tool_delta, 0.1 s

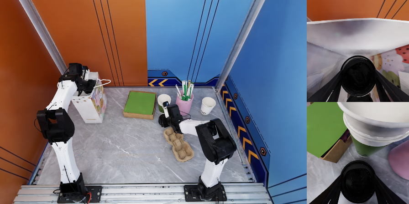R 84 811 559, -26 70 66, 93 0 36, 68. L -405 667 700, -2 78 63, 100 0 3, 69. Camera 858, 0 76 65, 100 0 0

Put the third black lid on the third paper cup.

R510510507500500500495 L501502499500503500494
